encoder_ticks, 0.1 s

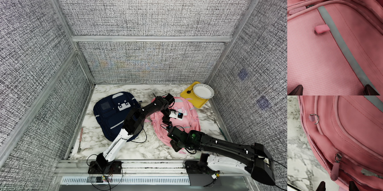R joints 59 63 37 -50 10 24, 132 -142 75, 28 13 -95, 54 -84 4, 29. L joints -46 148 131 -58 37 67, 301 -165 47, -30 -55 -78, -88 48 0, 76. Camera -127 65 886, 64 0 -77, 0 -100 0
2715,2763,2472,1482,2157,2324,29,1522,3736,3535,1388,2469,2808,76

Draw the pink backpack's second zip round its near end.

2729,2779,2485,1491,2193,2358,28,1523,3758,3519,1386,2446,2804,76
